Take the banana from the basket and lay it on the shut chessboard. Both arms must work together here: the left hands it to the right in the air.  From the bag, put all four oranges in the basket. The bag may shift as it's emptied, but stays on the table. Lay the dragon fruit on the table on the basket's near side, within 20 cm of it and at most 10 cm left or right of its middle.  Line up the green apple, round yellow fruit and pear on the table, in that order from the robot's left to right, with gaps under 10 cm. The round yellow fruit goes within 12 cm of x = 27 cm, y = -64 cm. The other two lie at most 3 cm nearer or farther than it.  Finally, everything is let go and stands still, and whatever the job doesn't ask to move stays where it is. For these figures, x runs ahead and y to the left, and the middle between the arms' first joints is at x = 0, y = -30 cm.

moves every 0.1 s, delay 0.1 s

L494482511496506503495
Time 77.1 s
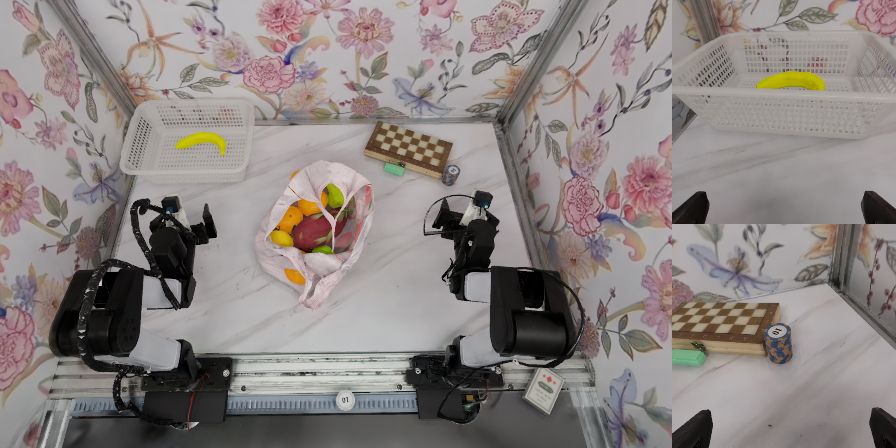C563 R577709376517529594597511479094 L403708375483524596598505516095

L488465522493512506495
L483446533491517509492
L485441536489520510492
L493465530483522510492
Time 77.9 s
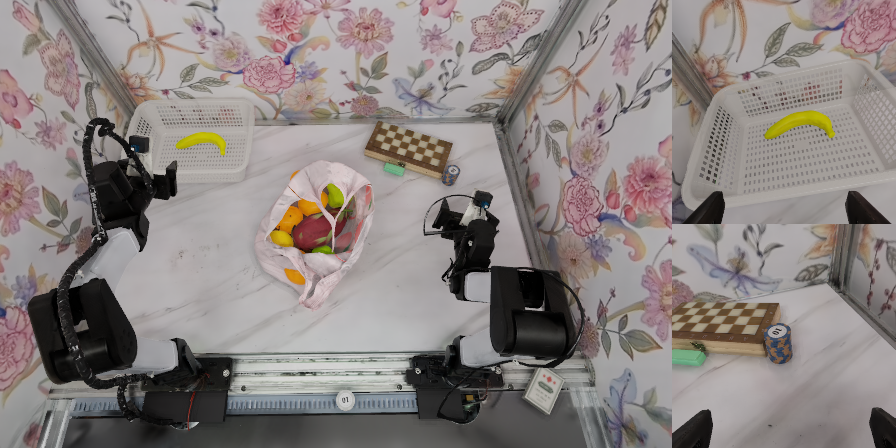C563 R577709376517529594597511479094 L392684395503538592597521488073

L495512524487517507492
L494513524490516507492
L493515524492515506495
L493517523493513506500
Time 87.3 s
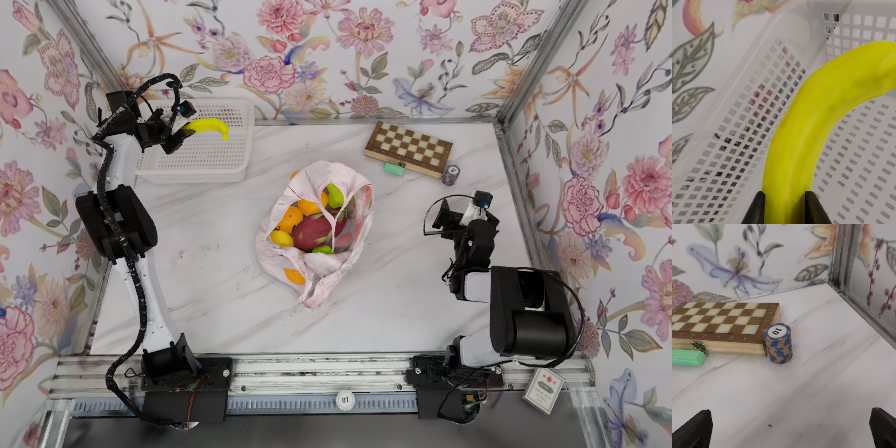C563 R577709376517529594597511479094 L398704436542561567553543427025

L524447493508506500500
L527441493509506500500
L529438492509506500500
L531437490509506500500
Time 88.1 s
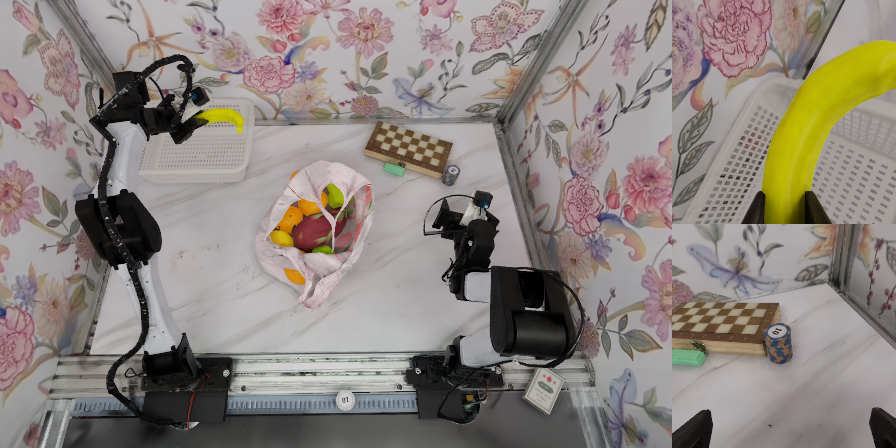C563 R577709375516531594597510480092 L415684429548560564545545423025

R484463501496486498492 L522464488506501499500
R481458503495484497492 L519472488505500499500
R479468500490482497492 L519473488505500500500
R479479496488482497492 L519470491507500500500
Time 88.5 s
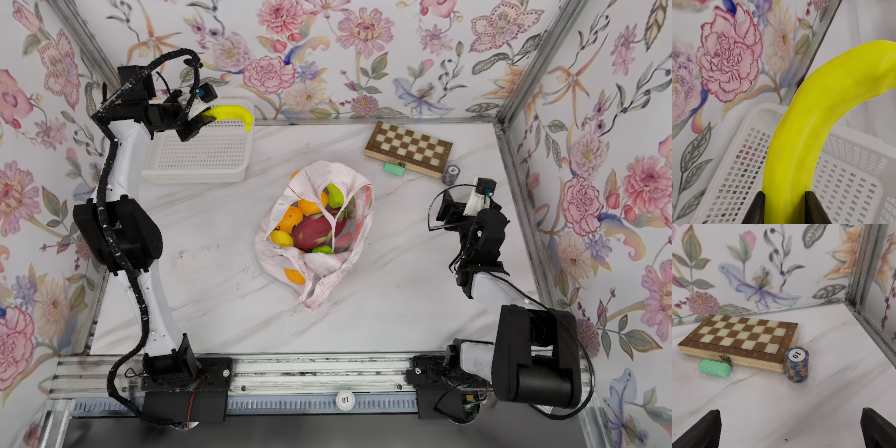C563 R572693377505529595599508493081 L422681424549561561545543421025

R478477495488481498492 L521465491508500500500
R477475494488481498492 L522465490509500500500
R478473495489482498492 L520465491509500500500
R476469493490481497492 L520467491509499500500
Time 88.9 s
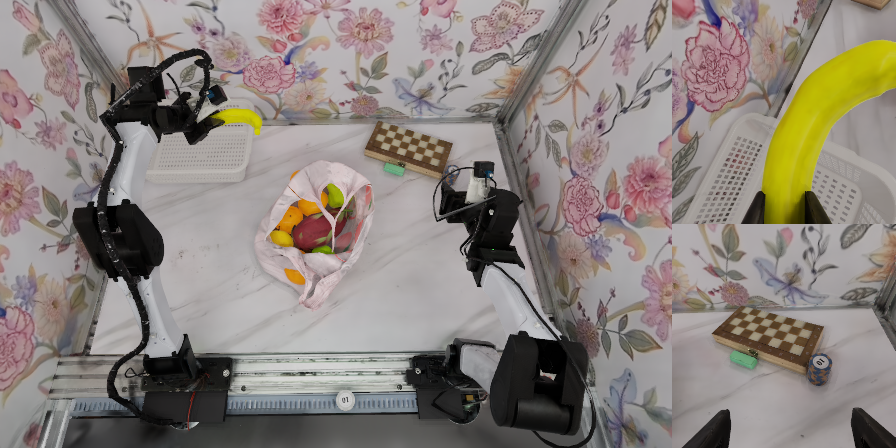C563 R567684378490537592599506509069 L429678420550562560543542420025

R474469492490481497492 L520467492510499500500
R474470491491481497495 L519469492510499499500
R471469491492481498500 L520467493510499499500
R468471491491481498500 L519467494510499499500
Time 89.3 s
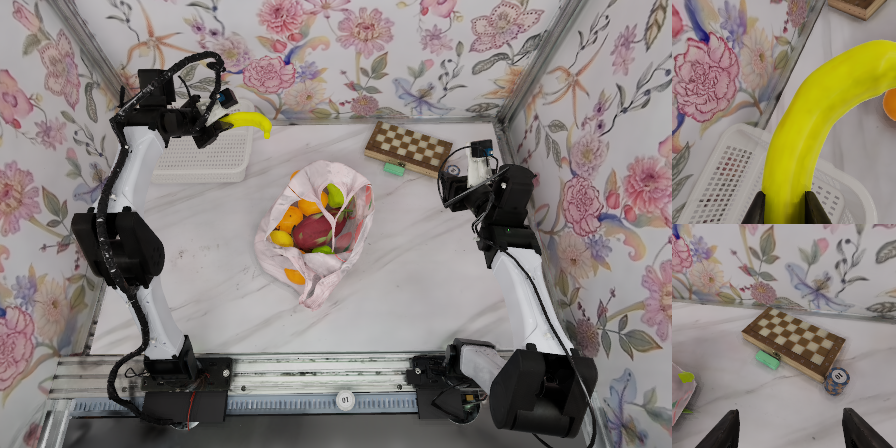C563 R562671377477542588597504524062 L435676415550563560543542420025

R464473492490481498500 L520467493510499499500
R462474491490481498500 L521467491510499499500
R462475490490482498500 L521467490510499499500
R465479490491484498500 L520467492510499499500
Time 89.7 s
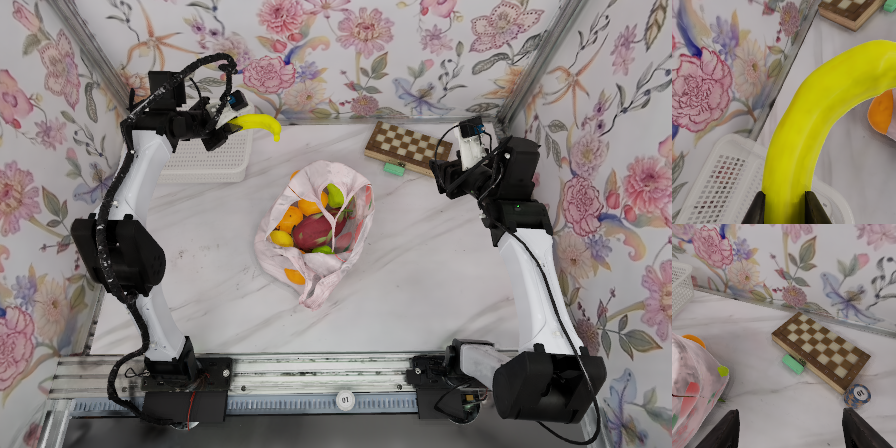C563 R552660378464548580592503539062 L442674411549563560543542420025

R464479490492484498500 L520467492510499498500
R463479490492484498500 L522467491510498498500
R469483490493487499500 L518470492509498498500
R469481490493487499500 L520468491510498498500
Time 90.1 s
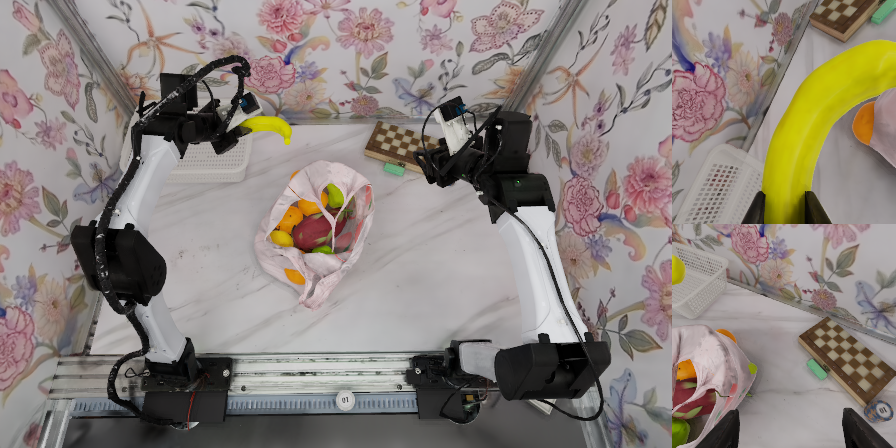C563 R541652378454553572585504552062 L449672407549563560542543420025

R468480489492486498500 L521467491510498498500
R470481491494487498500 L518469493510498498500
R468480490494487499500 L521468491510499498500
R467482488492486498500 L522468490509499498500
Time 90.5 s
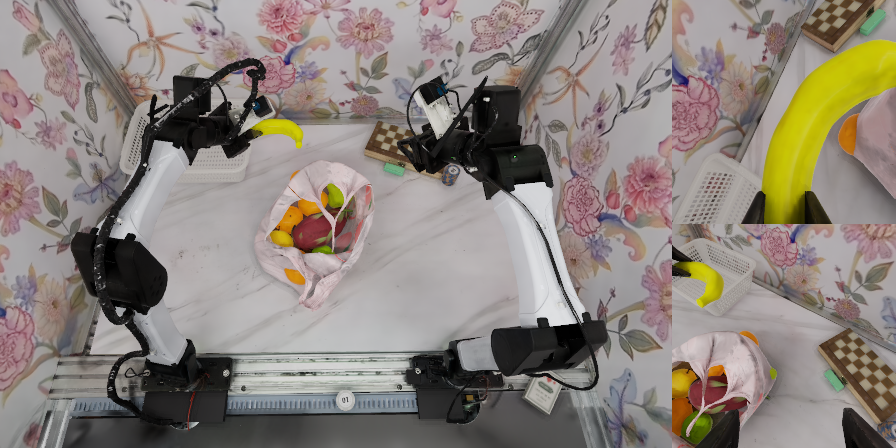C563 R532644377448556564579504561062 L455669403549563560542544420025

R473485491493488499500 L517470492509498497500
R473489491493489499500 L520469490509498497500
R473493489492489499500 L521470488508498497500
R467493493493488498500 L526468486509498497500
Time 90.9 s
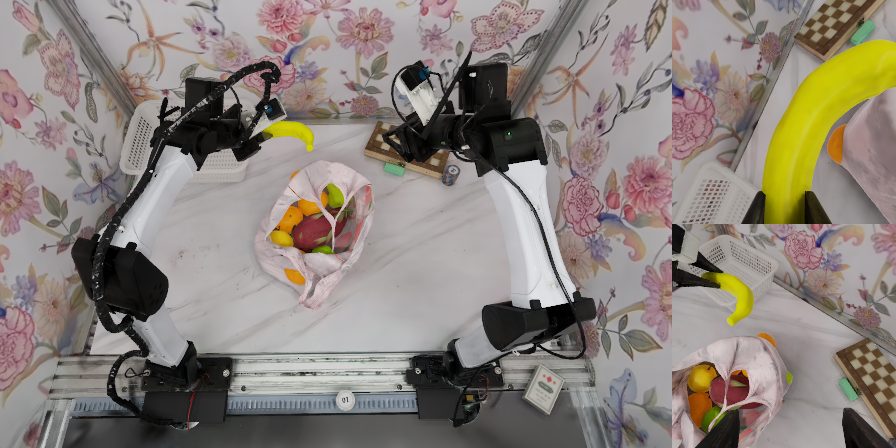C563 R525639378443559558574505568062 L461668400548563561542544421025

R464496496493488499500 L529467483508499497500
R469509497493491499500 L526468484508498497500
R476516499493494499500 L521470487507497497500
R482518499494496499500 L516471490507497496500
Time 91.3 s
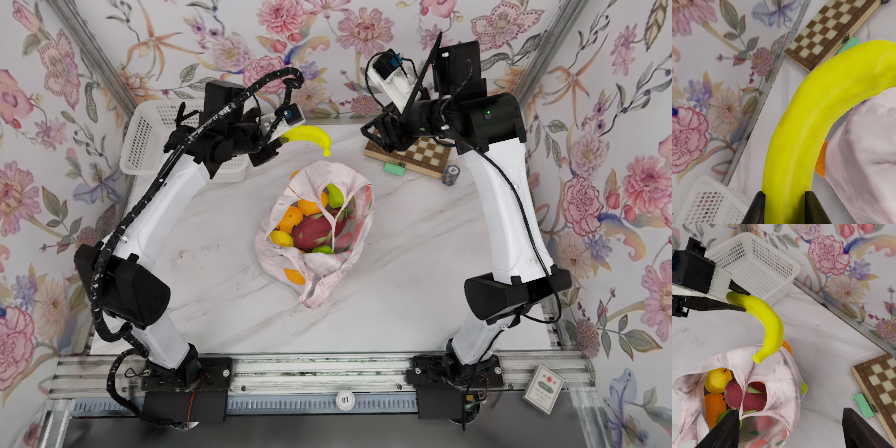C563 R513637379438562549566507575062 L472664394549563561540546421025

R489513500495498499500 L508473494507497496500
R491513502496499500500 L507471495508497496500
R492513503497500500500 L506470495508498496500
R491512504 L508470494508498496500
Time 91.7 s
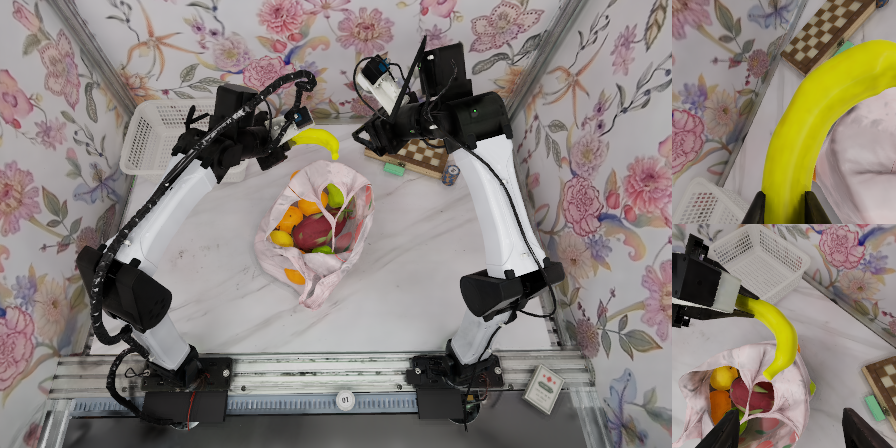C563 R511641379438564546565509576062 L474664392547563561541546421025

R491510504 L509470495508499496500
R492506505 L508469496508499495500
R493507505 L508468496508499495500
R493507505499500500500 L508467496509499495500
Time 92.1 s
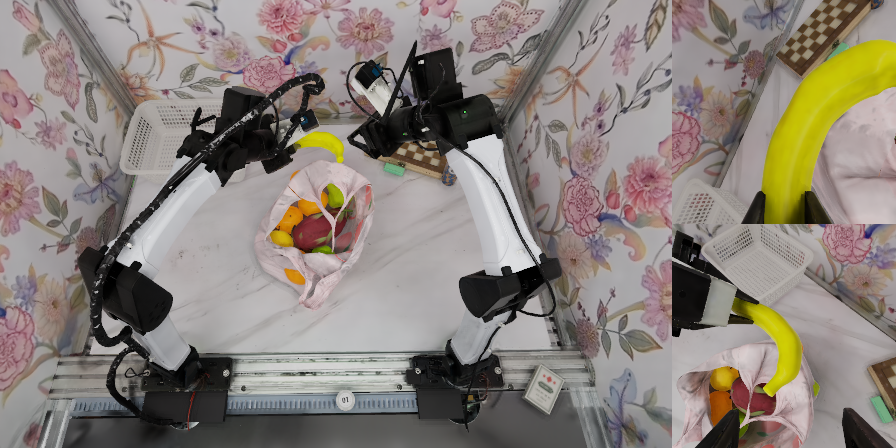C563 R509643380438564545565509576062 L477665390547564561541545421025

R494505504 L507466497509499495500
R495504503 L505465499509499494500
R497503502 L502465500509499494500
R497501501 L501465502510499494500
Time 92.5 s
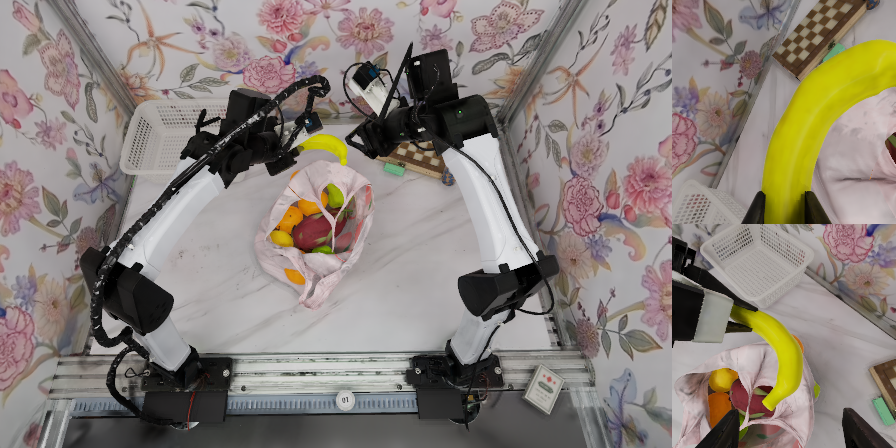C563 R508645381438565545565510576062 L478665389546565560541545420025

R497500501 L501465501510499494500
R498500500 L501465502510499494500
R498500501 L502468502509499495500
L503475503508500496500
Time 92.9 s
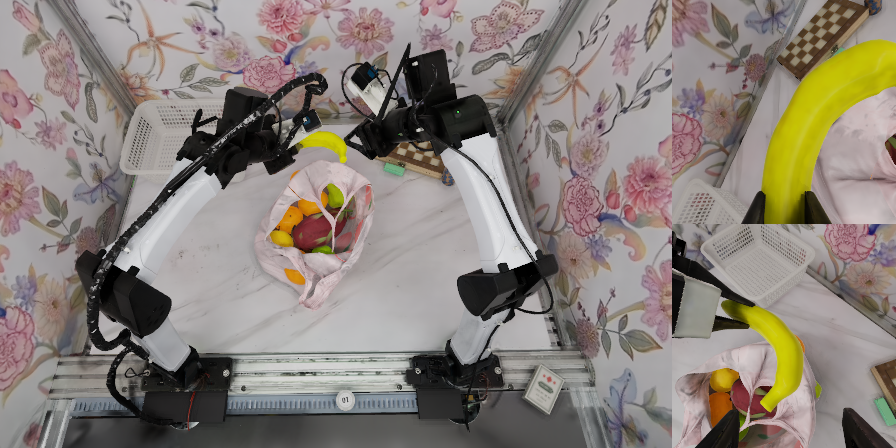C563 R507645381438565544565510576062 L478659389547561563542547423025

L503487503505500497500
L502499502
R500498500 L501505502
R500498500 L501508500
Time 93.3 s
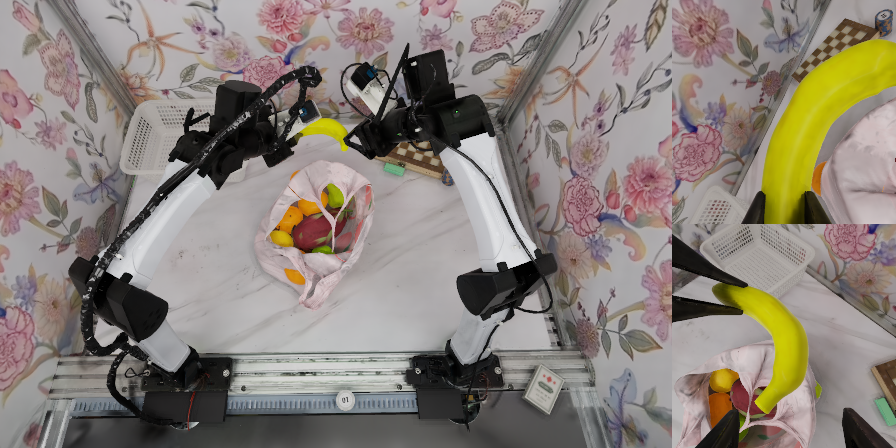C563 R507645381438565544565510576062 L479654390549555567544550426025

R500498500 L500508500
L500509500
L500509500
L500508499
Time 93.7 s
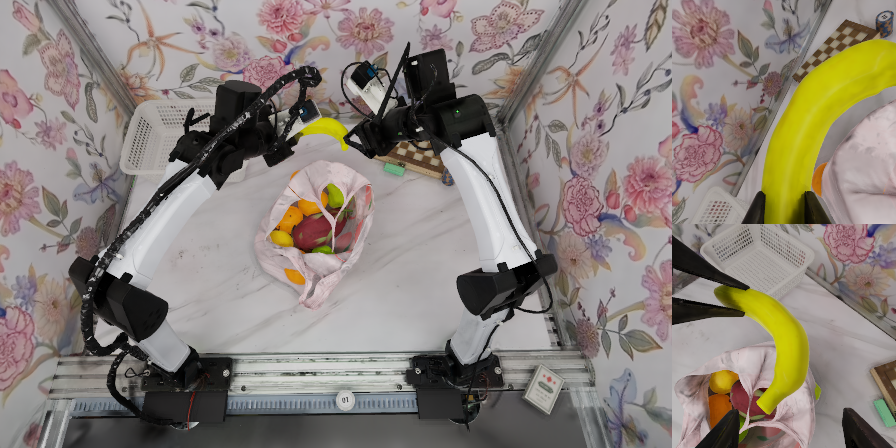C563 R507645381438564545565510576062 L479655390549556567544550426025

L500506500
L500503500
hold
hold
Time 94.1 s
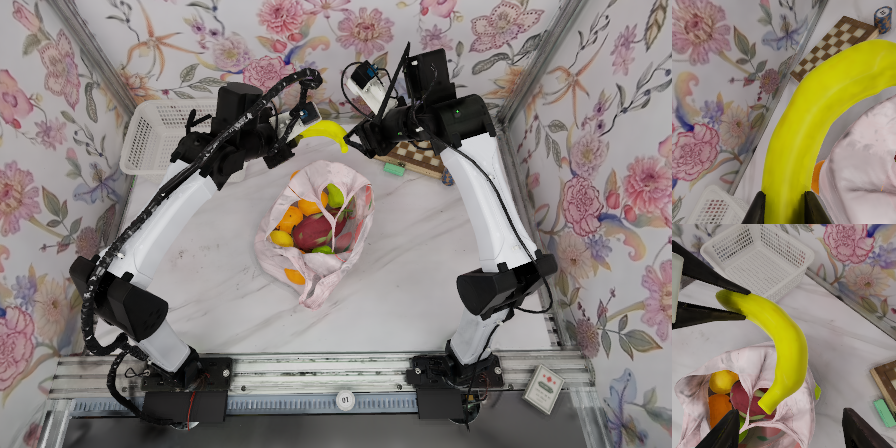C563 R507645381438564545565510576061 L478656390549556566544550425025

R494506506498499500500
R488511512497498500500
R483517516495497500500
R481521515493497500500
R487514508494497500500
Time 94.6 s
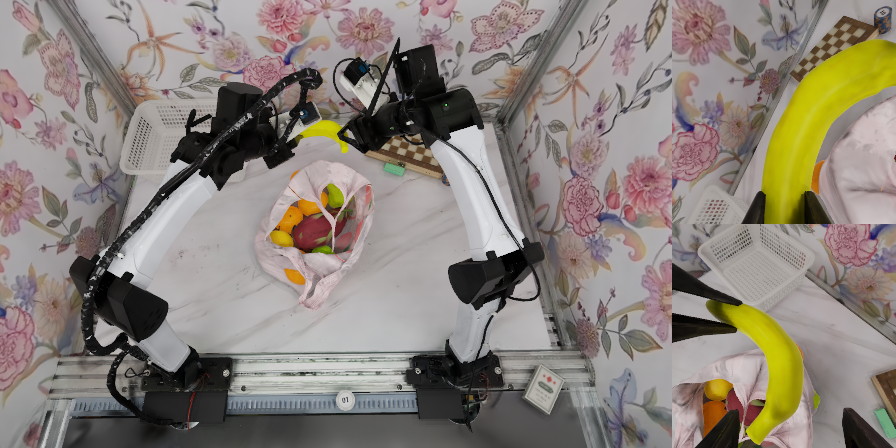C563 R503649388438566543564511576061 L478656390549556566544550425025

R489511504495498501500
R490508501496498501500
R491505499497498501500
R490507500497498501500
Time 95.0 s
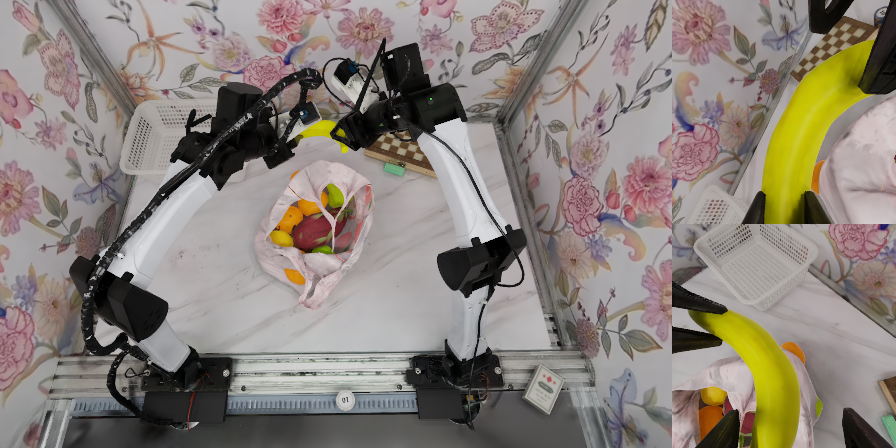C563 R499652390437567541563512577061 L478656390549556566544550425025

R491510500496498501500
R492509500497498501500
R494506500497499501500
R494505500
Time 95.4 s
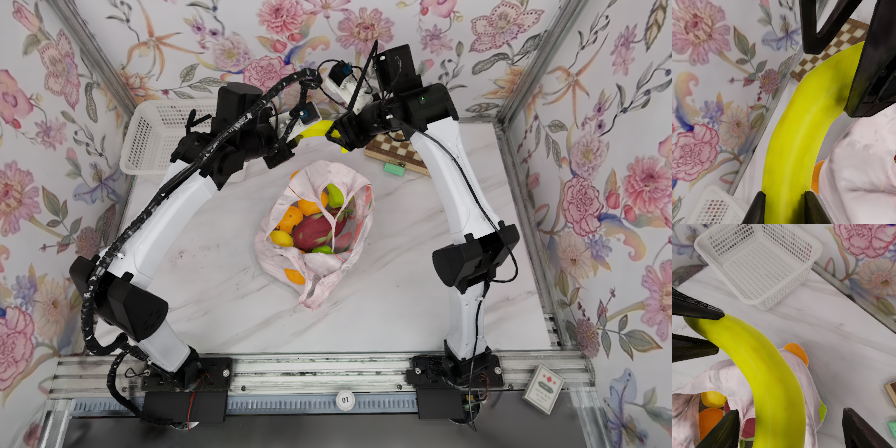C563 R498654391437568539562513577061 L479656390549556566544550425025

R493504500
R492506501
R492507502
R494507502
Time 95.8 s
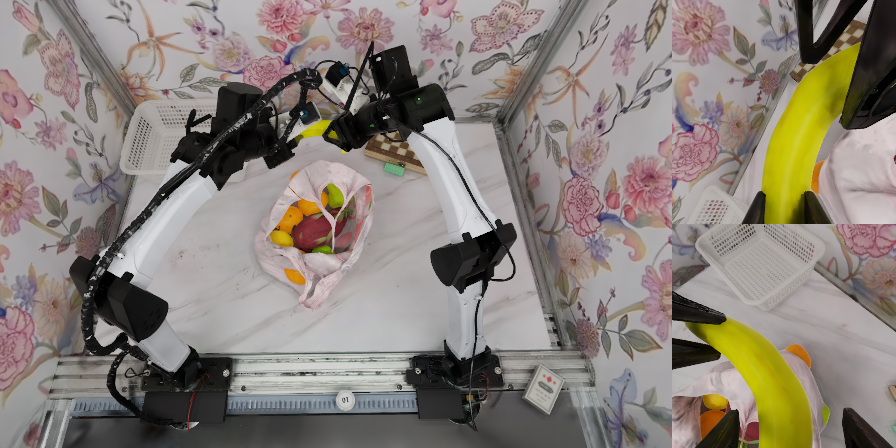C563 R496655391437567538562514577061 L479656389549556566544550425025

R497508502
R498508501498499500495
R499508501498499500495
R499508500498499500492
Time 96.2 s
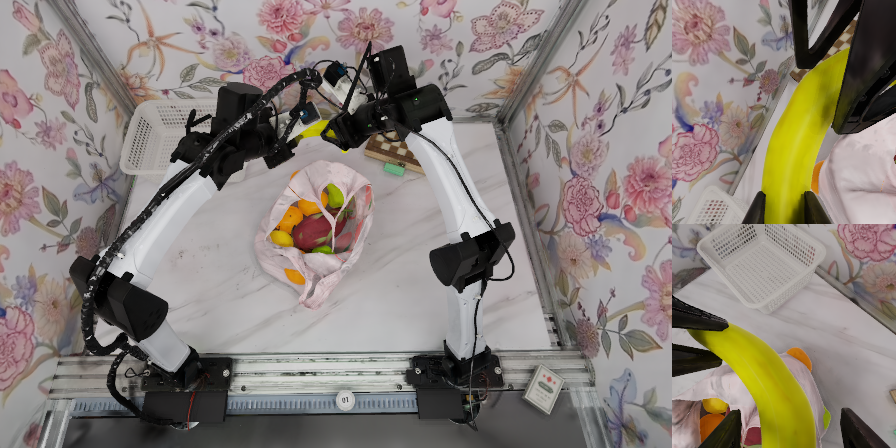C563 R495655392437567539562514577057 L479656389549556566544550425025

R499507500498499500492
R499506500498499500492
R499504499499500500492
R500502499499500500492
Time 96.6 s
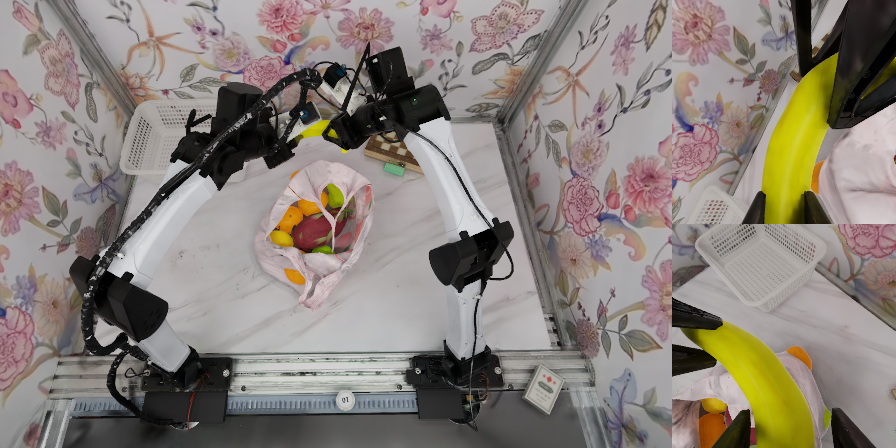C563 R495656392437568538562515577047 L479656389549556566544550425025

R500500498499500500492
R500496498500500500492
R501496499500500500492
R501496499501500500492
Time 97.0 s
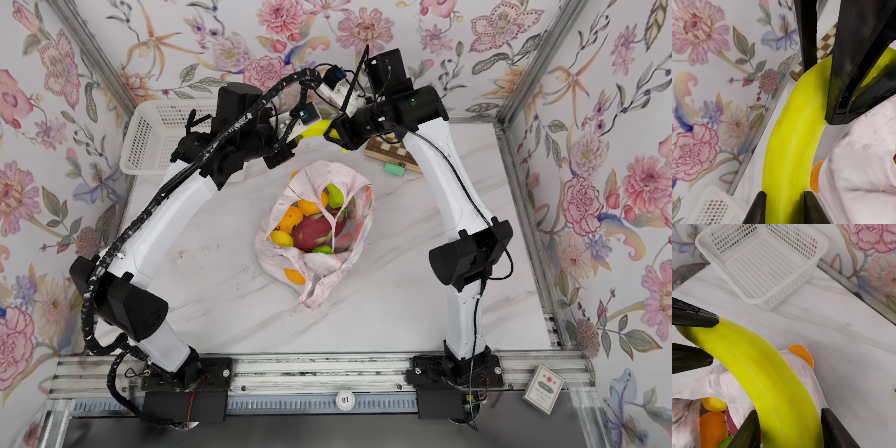C563 R495657392437568537562516577035 L479656389549557566544550425024

R500497500501500500492
R500497500501500500492
R500497500501500500492
R500497500501500500492
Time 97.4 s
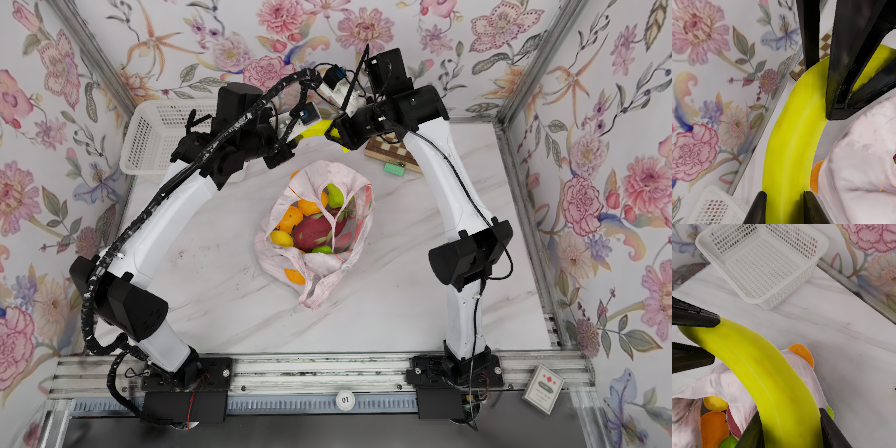C563 R495657392437568537562516577029 L479656389549557566544550425024

R500498500501500500495
R500498500501500501495
R500498500501500501506
hold
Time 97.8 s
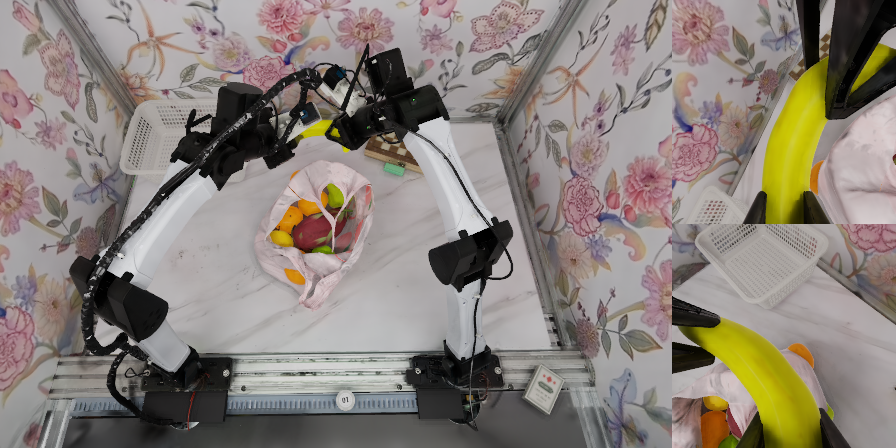C563 R495657392437568537562516577029 L479656389549557566544549425024

hold
hold
R500498500
R500497499
R501496499 L501498499
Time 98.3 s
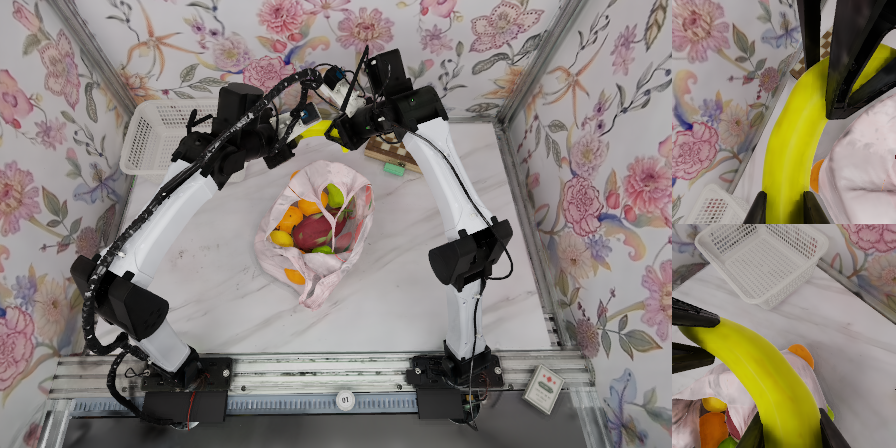C563 R495658392437568537562516577029 L478656390548557566544550425024

R501496499 L501498499
R501496499 L501498499
R501496499 L501498499
R501496499 L501498499
R501496499 L501498499
R501496499 L501498499
R500496499 L501498499
R500496499 L501498499
R500496499
R500496499 L501498499
R500497499
R500497499
R500497499
R500497499
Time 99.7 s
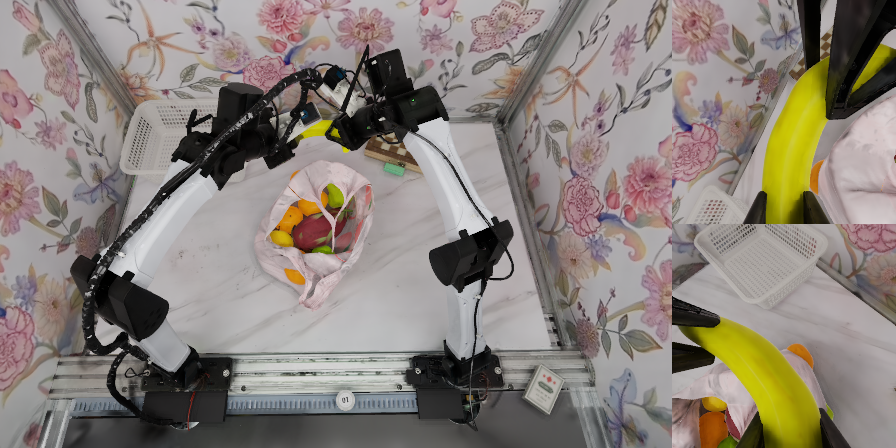C563 R495658392437568537562515577029 L479656390549557566544549425024

R499498500
R499498500
R499498500
R499498500
L499500500500499501535
L499500500500499501535
L499501500500499501520
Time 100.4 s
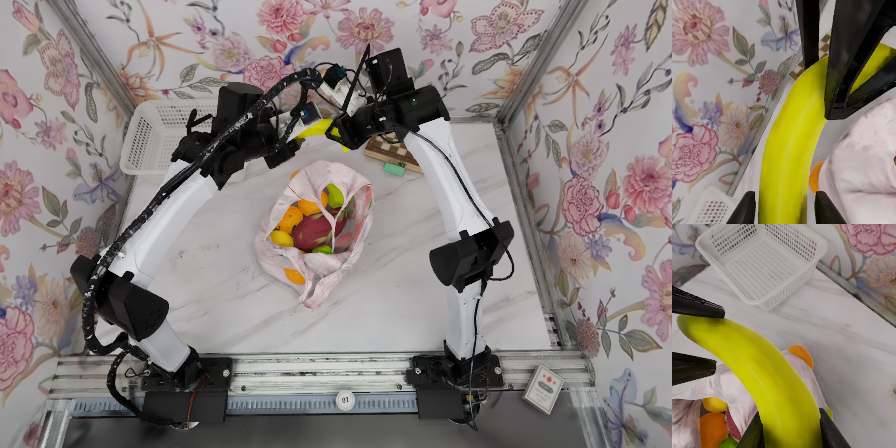C563 R495655392436567538561515577029 L479656389549557566544550425057

R500506501
R500509501498500498500 L498500501
R500509501498500498500 L498500501
R500509502498500498500 L492493493
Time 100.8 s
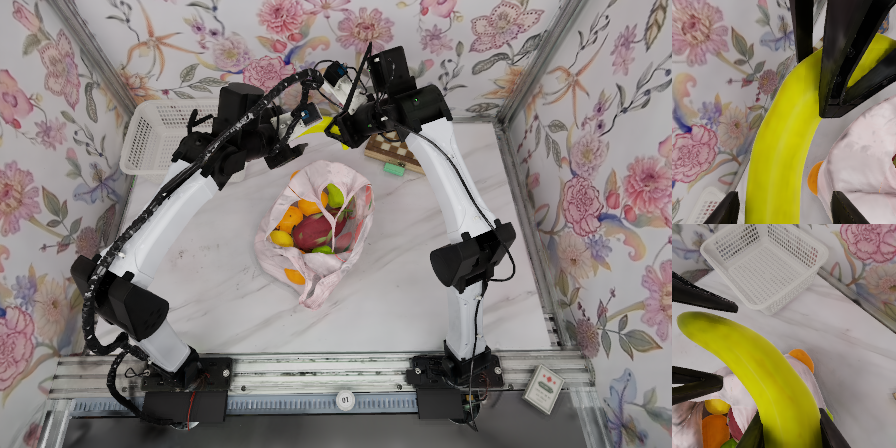C563 R495654391435566538561515578029 L479656389549557566544550425058

R500509501498501498500 L486486484
R501509501498501498500 L481481475499500500500
R500510501497500498500 L478476469
R510513508498501499500 L481489465495500503500
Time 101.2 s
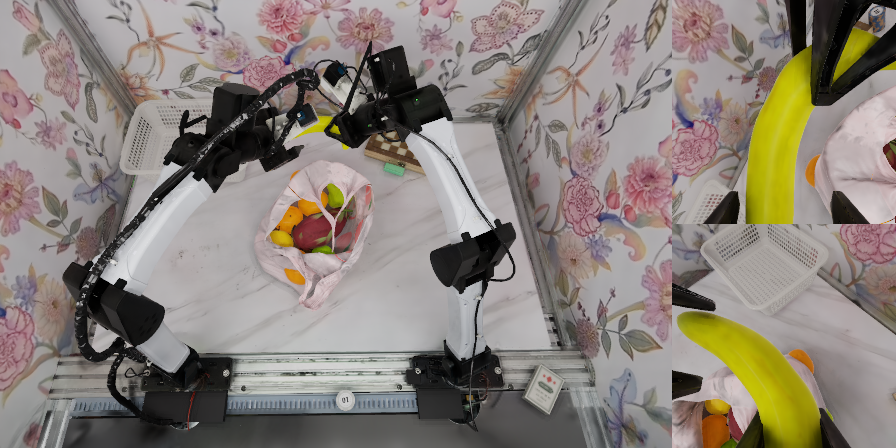C563 R495654391435566538561515578029 L476651384549557566544550425058

R519515515498502499500 L485506464490500506500
R526518521499503500500 L491526467485499509500
R530517525500503501500 L494535469482499510500
R530518526500502501500 L497536468482498510500
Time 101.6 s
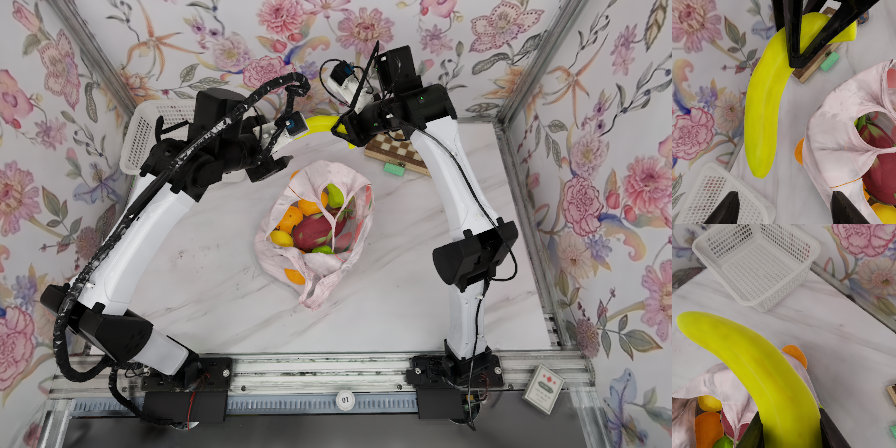C563 R501658395438568539564516575029 L473653374546565560541545421058

R527513524502501502500 L496536469482497510500
R524513524502500503500 L496536470482497510500
R524516525501500503500 L496538470482497510500
R525518525501500503500 L496540471481497510500
